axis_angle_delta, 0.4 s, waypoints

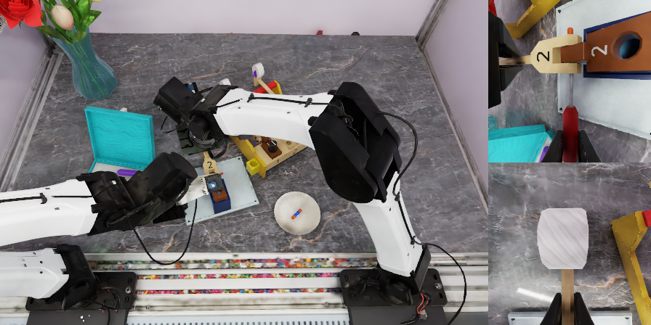R 326 86 58, 43 14 -89, 29 -96 -1, 9. L 201 130 68, 59 -16 -79, -80 -23 -56, 13. Camera -120 2 709, 51 -2 -86, -1 -100 1

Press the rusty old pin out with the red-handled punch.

right position: 0.1 0.1 0.3; rotation: 0.01 -0.95 -0.31 0.3; gripper: 0.0
left position: 0.2 -0.6 0.4; rotation: -0.88 -0.46 -0.15 1.3; gripper: 0.0
